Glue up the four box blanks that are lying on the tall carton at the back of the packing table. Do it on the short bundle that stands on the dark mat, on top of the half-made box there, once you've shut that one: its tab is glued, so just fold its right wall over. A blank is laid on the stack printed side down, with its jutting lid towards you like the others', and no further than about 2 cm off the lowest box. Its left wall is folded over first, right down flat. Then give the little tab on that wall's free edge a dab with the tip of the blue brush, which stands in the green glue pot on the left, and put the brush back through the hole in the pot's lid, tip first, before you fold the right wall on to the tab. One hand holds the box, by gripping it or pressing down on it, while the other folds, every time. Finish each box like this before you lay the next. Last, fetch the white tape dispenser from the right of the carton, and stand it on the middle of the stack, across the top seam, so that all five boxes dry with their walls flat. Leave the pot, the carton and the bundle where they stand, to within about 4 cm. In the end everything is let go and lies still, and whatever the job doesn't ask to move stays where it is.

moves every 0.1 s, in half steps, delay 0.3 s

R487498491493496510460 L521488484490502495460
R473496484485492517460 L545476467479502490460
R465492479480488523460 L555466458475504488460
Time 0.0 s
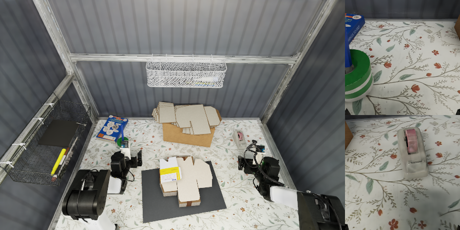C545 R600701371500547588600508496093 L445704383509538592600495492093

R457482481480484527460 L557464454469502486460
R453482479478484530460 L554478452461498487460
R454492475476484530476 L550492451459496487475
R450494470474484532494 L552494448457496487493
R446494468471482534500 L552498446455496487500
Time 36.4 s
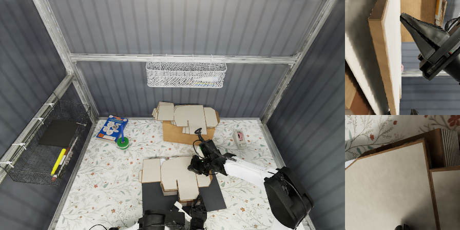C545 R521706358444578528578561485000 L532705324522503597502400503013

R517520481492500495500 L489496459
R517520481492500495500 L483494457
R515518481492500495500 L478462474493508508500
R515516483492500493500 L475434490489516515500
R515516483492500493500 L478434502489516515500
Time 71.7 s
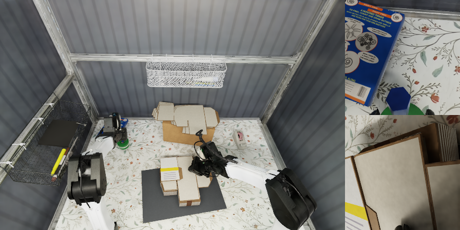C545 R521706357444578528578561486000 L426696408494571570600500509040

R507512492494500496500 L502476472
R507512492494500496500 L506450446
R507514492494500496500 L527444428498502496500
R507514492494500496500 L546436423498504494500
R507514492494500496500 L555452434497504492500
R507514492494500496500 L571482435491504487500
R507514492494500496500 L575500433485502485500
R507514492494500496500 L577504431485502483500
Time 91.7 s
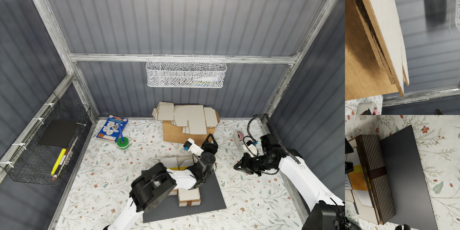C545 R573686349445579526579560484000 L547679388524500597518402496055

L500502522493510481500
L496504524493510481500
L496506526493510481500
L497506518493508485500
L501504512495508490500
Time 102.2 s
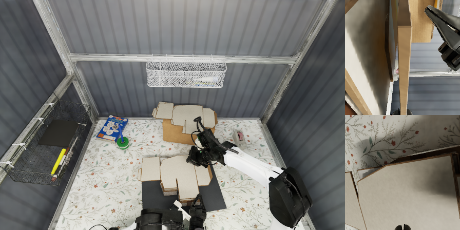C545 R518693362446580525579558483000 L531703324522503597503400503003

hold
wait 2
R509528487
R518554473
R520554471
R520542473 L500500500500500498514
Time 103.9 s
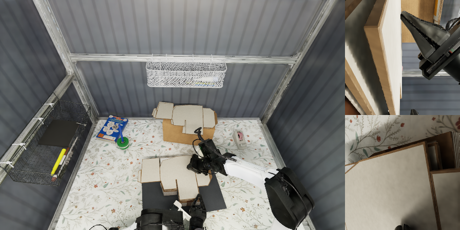C545 R520704359444578528578561485000 L531704323523503597503400503013

R515514483494498494500 L471428488489514515500
R515514485492500493500 L474424500489514515500
R513514487492500495500 L467440512486520523488
R511514489492500495500 L450476520485526539488
R511514491494500496500 L452500521489522539500
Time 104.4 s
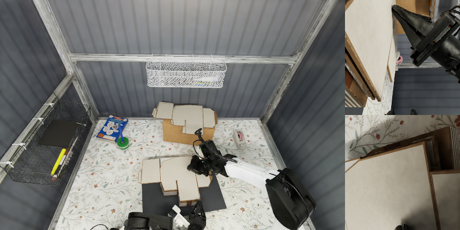C545 R520705358443578528578561487000 L530692316531506595502400506013

R509514493494500496500 L446500524488522531500
R509514493494502496500 L440512526488526533500
R507514492494502496500 L423516533487526535500
R507514492494502496500 L423504533488528531500
R507514492494502496500 L430506529488532531500
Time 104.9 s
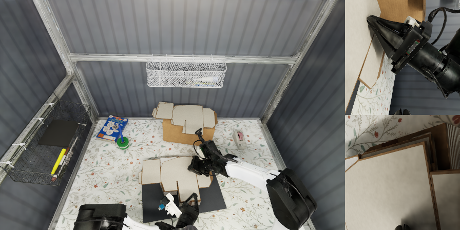C545 R521705357444578527578561487000 L521687321540519589518402512000

R507514492494502496500 L430516525487534535500
R507514492494502496500 L428520521485536537500
R507514492494502496500 L429524517483538539500
R506514494494502496500 L431530511483540539500
R507514492494502496500 L432536503485544537500
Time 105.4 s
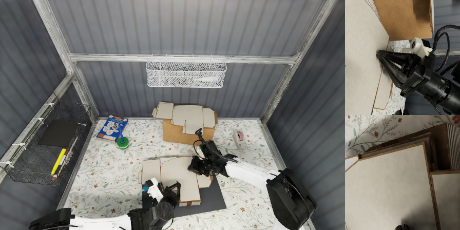C545 R521705357444578527578561487000 L504682331548529583529406516000

R507514492494502496500 L436530497490548531500
R506514494494502496500 L444520494494550526500
R507514492494502496500 L447514488499554520500
R508514495494502496500 L449504486505558514500
R506514494494502496500 L455496485509558511500
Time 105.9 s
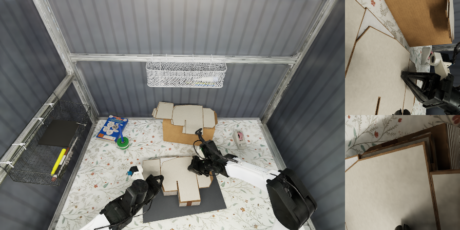C545 R521705357444578527578561487000 L485685338552544573547414519000

R506514494494502496500 L461484485514562507500
R507514492494502496500 L461484487516566507500
R507514492494502496500 L461484489518560505500
R506514494494502496500 L460492493522560506500
R506514494494502496500 L462500495524562504500
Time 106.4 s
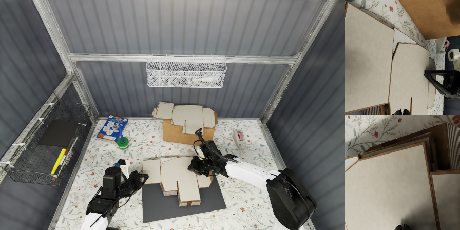C545 R521705357444578527578561487000 L468688341561551560557419511000

R506514494494502496500 L464498499524556504500
R506514494494502496500 L463506507526554504500
R506514494494502496500 L467516510528552504500
R507514492494502496500 L467518514526546504500
R507514492494502496500 L475536510522538504500
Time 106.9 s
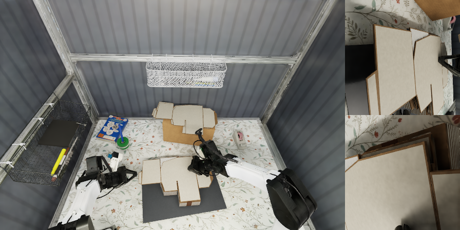C545 R521705357444578527578561487000 L456693345574553542561421494000

R506514494494502496500 L486546505518530501500
R506514494494502496500 L494542502514522499500
R506514494494502496500 L502544502512512497500
R507514492494502496500 L506540504512506499500
R506514494494502496500 L510540505510502499500
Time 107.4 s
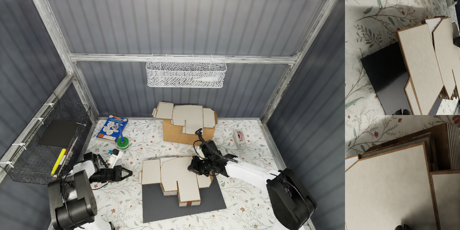C545 R521705357444578527578561487000 L450704349580553529559424475000

R506514494494502496500 L512536501506502496500
R507514492494502496500 L520524501504500496500
R506514494494502496500 L526512504
R506514494494502496500 L530504502
R506514494494502496500 L522496504500498494500
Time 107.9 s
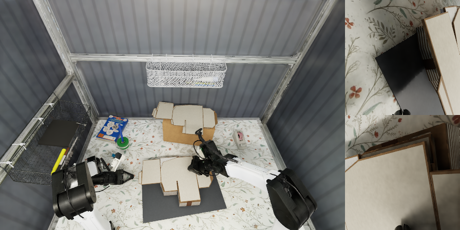C545 R521705357444578527578561487000 L450712350580553529560426470000

R507514492494502496500 L518492503502498494500
R506514494494502496500 L518490501502498494500
R506514494494502496500 L524490498500498494500
R506514494494502496500 L526488498500498494500
R506514494494502496500 L522486500502498494500
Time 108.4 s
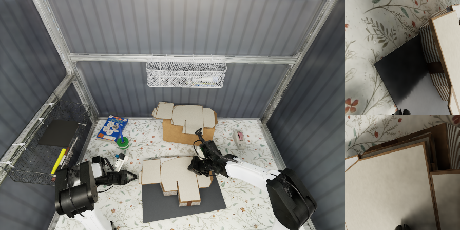C545 R521705357444578527578561487000 L454715351580553529560426469000

R507514492494502496500 L514484501502498494500
R506512494494502496500 L508484499502498494500
R506514494494502496500 L506484498502500494500
R506514494494502496500 L508484497502500494500
R507514492494502496500 L508484495502500494500
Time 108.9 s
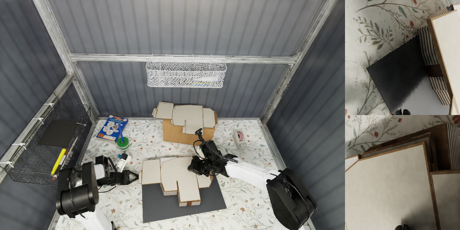C545 R521705357444578527578561487000 L457715351580553529560426470000

R506514494494502496500 L506484494
R506514494494502496500 L506488496
R506514494494502496500 L504494498
R506514494494502496500 L502500496
R506514494494502496500
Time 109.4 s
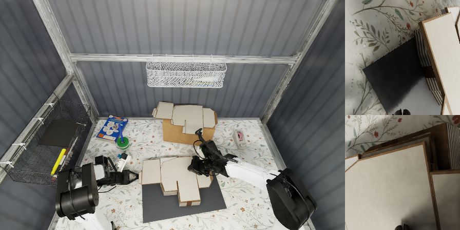C545 R521705357444578527578561487000 L457713351581551530559425469000

R506512494494502496500
R506514494494502496500
R507514492494502496500
R506514494494502496500 L519498493
R506514494494502496500 L537496487
R506514494494502496500 L539470491
R506514494494502496500 L524444504
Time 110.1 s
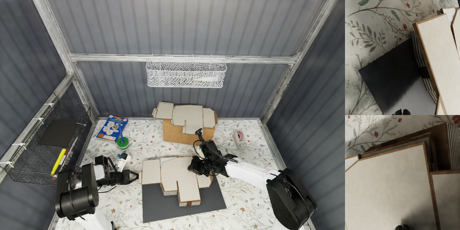C545 R521705357444578527578561487000 L458713350581550529558424470000

R506514494494502496500 L511424517506494504500
R506514494494502496500 L511420515502494506500
R506514494494502496500 L529414516499490520500
R506514494494502496500 L541410517496484534500
R506514494494502496500 L561422520495476546500
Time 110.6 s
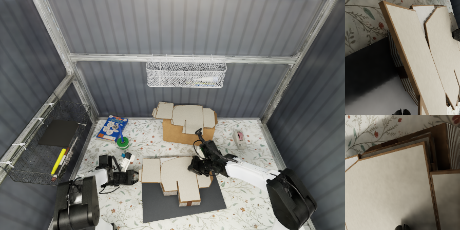C545 R521705357444578527578561487000 L465703348582549529557424467000

R506514494494502496500 L564434529496468550500
R506514494494502496500 L562470537494462550500
R506514494494502496500 L553492544495458548500
R506514494494502496500 L539500549499458544500
R506514494494502496500 L536516557503458542500
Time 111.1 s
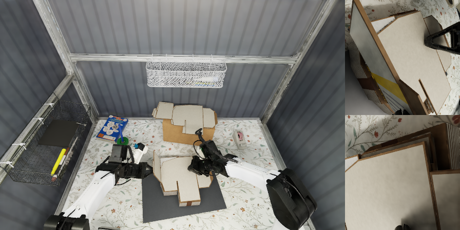C545 R521705357444578527578561487000 L483686346570565529571438466000

R507514492494502496500 L538526559507460539500
R506514494494502496500 L546534559509464539500
R506514494494502496500 L530520558514468529500
R506514494494502496500 L516520555518472521500
R506514494494502496500 L505524546519474515500
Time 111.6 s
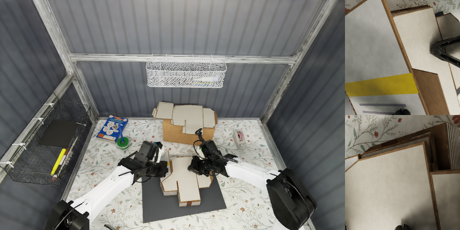C545 R521705357444578527578561487000 L496692347548582530588457478000

R506512494494502496500 L503520544517480511500
R506512494494502496500 L496528532516484507500
R506514494494502496500 L488530525514486505500
R507514492494502496500 L484530521514488503500
R506512494494502496500 L492512525516490503500
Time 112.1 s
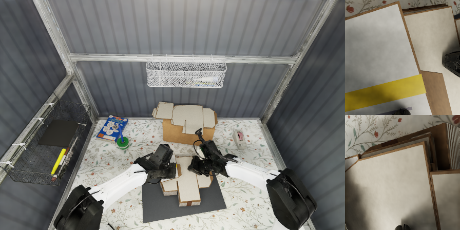C545 R521705357444578527578561487000 L500698349538586535593466483000

R506514494494502496500 L494504528516490501500
R506514494494502496500 L496500530516492501500
R506514494494502496500 L492508525514492501500
R506514494494502496500 L488512521514492503500
R506512494494502496500 L485516515512492505500
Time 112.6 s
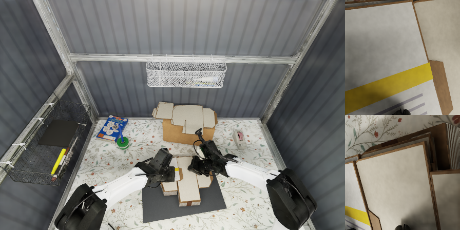C545 R521705357444578527578561487000 L498703348537586536593467485000

R506514494494502496500 L483522513508492507500
R506514494494502496500 L481522511505490508500
R506514494494502496500 L481522511503490508500
R506514494494502496500 L479522509503490510500
R506514494494502496500 L479522509503492510500
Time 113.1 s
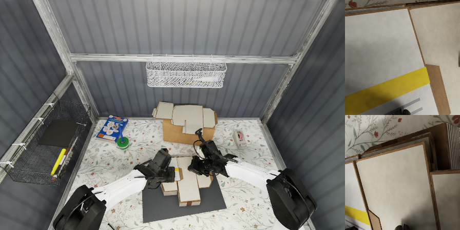C545 R521705357444578527578561487000 L499703349539583539592464483000

R506514494494502496500 L479522509501492512500
R506514494494502496500 L479522509501492512500
R506514494494502496500 L479522509501492512500
R506514494494502496500 L479522509501492512500
R506514494494502496500 L479522507501492510500
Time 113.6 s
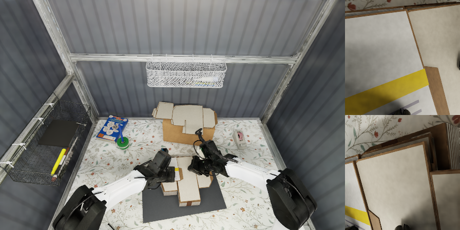C545 R521705357444578527578561487000 L499703349540582540592464483000

R507514492494502496500 L482522503499494510500
R507514492494502496500 L482522499497494510500
R505514492 L482522497495494510500
R505514492494500496500 L482522497495496510500
R505514492494502496500 L484476501499492514500
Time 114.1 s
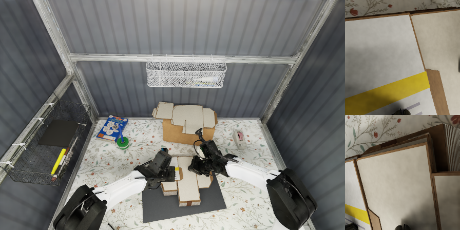C545 R521705357444578527578561486000 L499703350539582543592465483000

R505514492496500496500 L488432503501490518500
R505514492494502496500 L462408523505486520540
R505514492494502496500 L446390546511486515540
R505514492494502496500 L426414555513486511525
R505514492494502496500 L416438558515490509500
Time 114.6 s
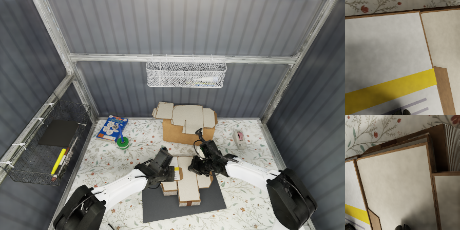C545 R521705357444578527578561486000 L497700350530586542595473487015

R505514492494502496500 L420454554515496509500
R505514492494502496500 L453456543516502503500
R505514492494502496500 L457452545516504501500
R505514492494502496500 L454450553518504501500
R505514492494502496500 L439446564520500501500
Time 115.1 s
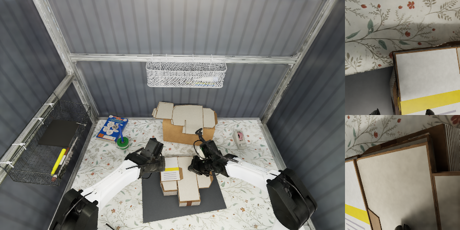C545 R521705357444578527578561486000 L481694359518587545598481497040

R505514492494502496500 L462446553520502497500
R505514492494502496500 L466450554520506499500
R505514492494502496500 L462452559520506499500
R505514492494502496500 L445450570520502501500
R505514492 L461452563520504499500
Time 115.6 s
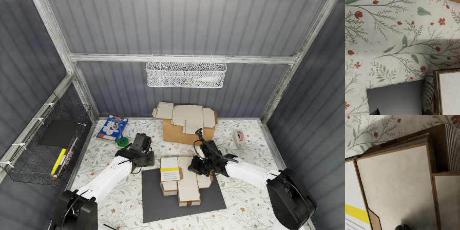C545 R521705357444578527578561486000 L469693364513587548599486499040

R505514492 L463452564520506499500
R505514492494502496500 L459452565522506500500
R505514492 L442450576524502502500
R505514492494502496500 L461450565522504500500
R505514492494502496500 L461448567524506502500
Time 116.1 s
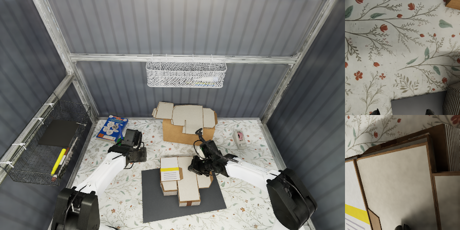C545 R521705357444578527578561486000 L457693370508587549599489502040

R504514494494502496500 L457448573524506502500
R505514492494502496500 L438448582526502504500
R505514492 L455450569524502502500
R505514492494502496500 L457448569524504504500
R505514492496502496500 L455446573524506504500
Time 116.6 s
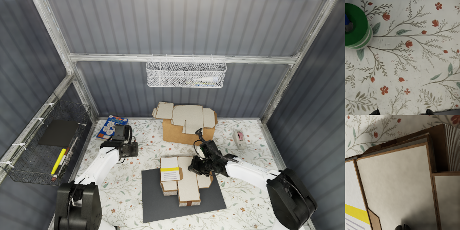C545 R521705357444578527578561486000 L444692378503586551600493506040

R505514492494502496500 L442446582526504504500
R505514492494502496500 L451450571524502504500
R504512494 L467452568524504504500
R504514494494502496500 L479450569524506504500
R504514494 L479448573524504504500
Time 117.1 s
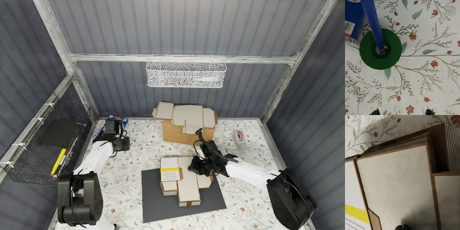C545 R521705357444578527578561486000 L433692386498585553600496509040

R504514494494502496500 L477450569524504504500
R504514494494502496500 L480450561522504502500
R504512494 L482452555522504502500
R504514494 L484450553522502502500
R504514494 L488452551520504501500
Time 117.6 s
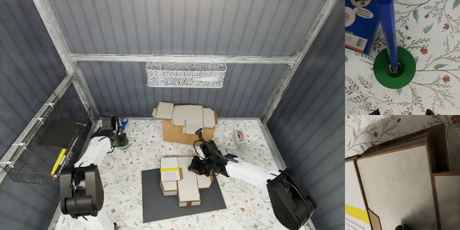C545 R521705357444578527578561486000 L429692392497584555600498508040

R504514494 L488452553520504501500
R504514494 L486452551520502503500
R504514494494502496500 L489454543520502501500
R504514494 L491454537520504501500
R504514494494502496500 L493454536520504501500
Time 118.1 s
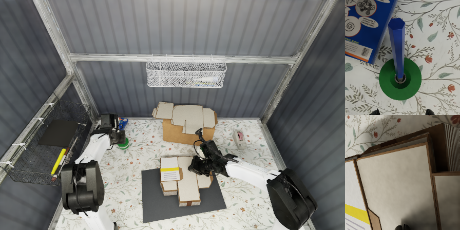C545 R521705357444578527578561486000 L427691395496583556600499509040

R504514494 L493454536520504501500
R504514494 L493454536520504501500
R504514494494502496500 L493454536520504501500
R504514494 L496458532516502501500
R504514494494502496500 L498470522512502499500
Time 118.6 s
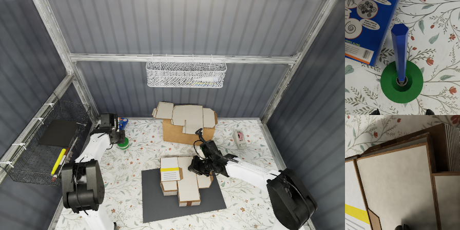C545 R521705357444578527578561486000 L427691396496582557600499509040

R504514494 L503486510506502498500
R504514494494502496500 L502498502
R504512494
R504514494 L500504496
R504514494 L500504498
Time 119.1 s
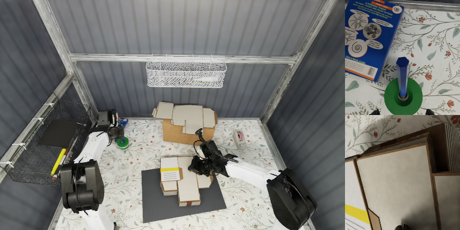C545 R521705357444578527578561486000 L426685401496577563600499507040

R504514494
R504514494 L500502498
R504512494
R504514494 L500502498
R504514494 L500504498
R504514494
R504512494
R504514494
R504514494494502496500
R504514494
R504514494
R504512494
R504512494
R504514494
R504514494
R504512494 L499518514498500500491
R504514494 L498534526498500498491
R504514494 L498536532498500498494
R504514494 L497526536
R504514494 L497508538508500499500
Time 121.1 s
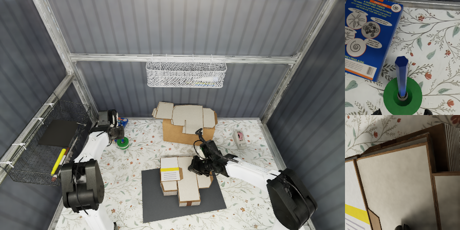C545 R521705357444578527578561486000 L426689401497579561600499507032

R504514494 L497498538512500499500
R504514494 L500492530510500499500
R504514494 L500494526510500499500
R504514494 L500492526510500499500
R504514494 L500496528508500499500
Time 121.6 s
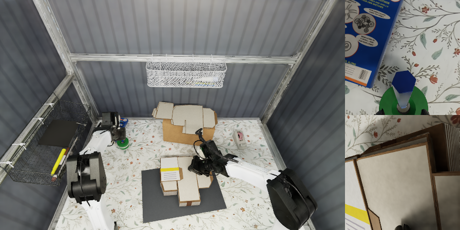C545 R521705357444578527578561486000 L426696405497581558600498507031

R504512494 L500498528508500499500
R504514494 L500500528508500499500
R504514494 L500498524508500499500
R504514494 L503492520508500499500
R504512494 L503486518508500499500
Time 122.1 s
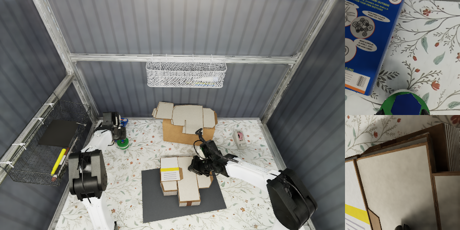C545 R521705357444578527578561486000 L425698407497581559600498507031

R504514494 L503484516508500499500
R504514494 L501484516508500499500
R504514494 L503484514508500499500
R504514494 L501488512506500500500
R504512494 L501492508
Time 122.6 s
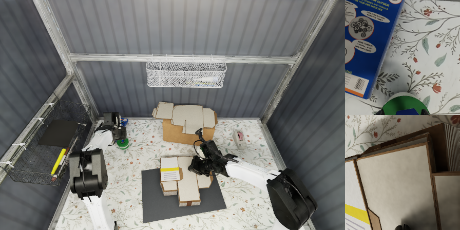C545 R521705357444578527578561486000 L425699408497580559600498508031

R504514494 L502494504
R504514494
R504514494
R504512494
R504514494 L500500498500500500481
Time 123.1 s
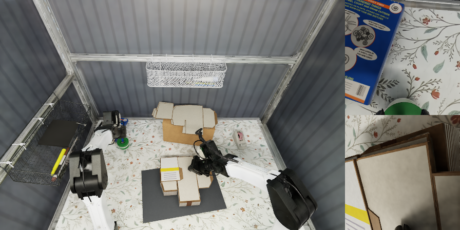C545 R521705357444578527578561486000 L425697410497579562600498508031

R504512494 L500500498500500500481
R504514494 L500498498500500500478
R504514494 L500500498500500500487
R504514494 L500500498500500500490
R504512494 L498500498500500500490
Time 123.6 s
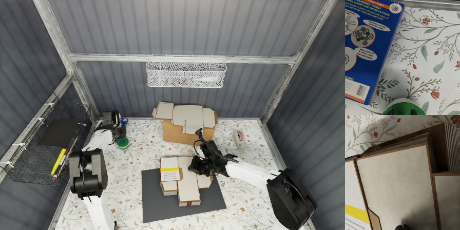C545 R521705357444578527578561486000 L425697410497579562600498508011

R504514494 L500500498500500500490
R504512494 L500460498508500503490
R504514494 L500420496516500503490
R504514494 L501382492526500504490
R504512494 L499350490532500504490
R504514494 L501354486532500504490
R504512494 L501380484526500504490
R504514494 L503416486518500503490
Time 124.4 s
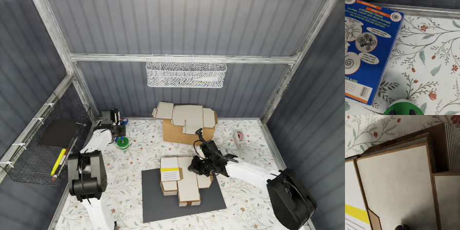C545 R521705357444578527578561486000 L425687410496573568600498508011

R504514494 L501438488514500503490
R504514494 L526450474510500503490
R504512494 L551454462508500503490
R504512494 L551460462506500500490
R504514494 L555470460
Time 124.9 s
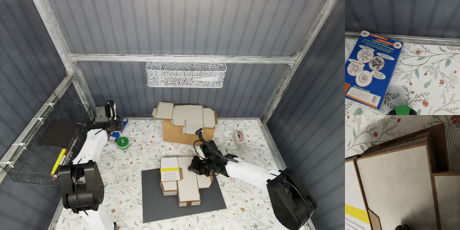C545 R521705357444578527578561486000 L426672408495565576600499507011

R504514494 L551484456500494502490
R504514494 L560496446496492502490
R504514494 L547492455498494502490
R504512494 L548490453500492502490
R504512494 L546492451500492504490
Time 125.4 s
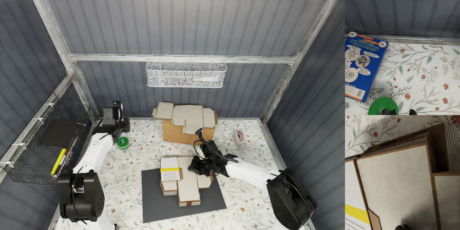C545 R521705357444578527578561486000 L440669402498564576600499504011

R504514494 L554494446498490504491
R504514494 L543492455498492504491
R504514494 L539492455498490502491
R504514494 L540496451498490502491
R504512494 L550498444496490504491
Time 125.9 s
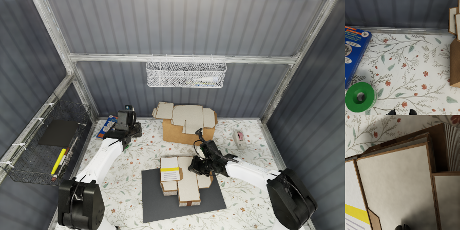C545 R521705357444578527578561486000 L455668395499565576600499502011

R504514494 L542496453498492504491
R504514494 L537496455498490504491
R504514494 L536496452498488504490
R504514494 L546498445496488504490
R504514494 L536494452498490504490
